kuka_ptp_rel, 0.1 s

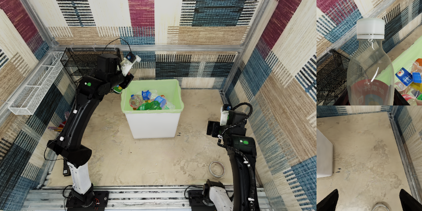R joints -9 54 65 -55 -2 -2, 267 -345 261, 69 -10 -72, -14 -99 0, 89. L joints -27 111 142 -58 -9 25, 469 94 429, 85 -26 -45, -47 -77 -44, 53. Camera -107 -49 914, 61 -1 -79, -1 -100 0

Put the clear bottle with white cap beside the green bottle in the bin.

R: GRIP(90.4)
L: PTP_REL {A1 -0.16, A2 0.97, A3 -0.08, A4 1.20, A5 3.76, A6 -0.03}
L: GRIP(29.6)
